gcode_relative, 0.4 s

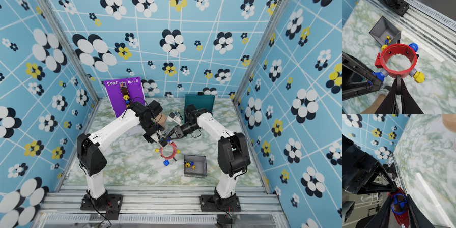R 274 -38 196, -28 86 -42, 48 -26 -84, 31. L 249 2 193, -23 -43 -88, -64 74 -19, 8. Camera -110 -53 880, 63 1 -78, 1 -100 0

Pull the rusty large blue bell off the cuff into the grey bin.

T1 G91 G1 X16.1 Y-1.4 Z12.0 A0.1 B-5.0 C0.3 S0.0
T2 G91 G1 X0.8 Y-0.1 Z0.2 A0.0 B0.0 C0.0 S0.0
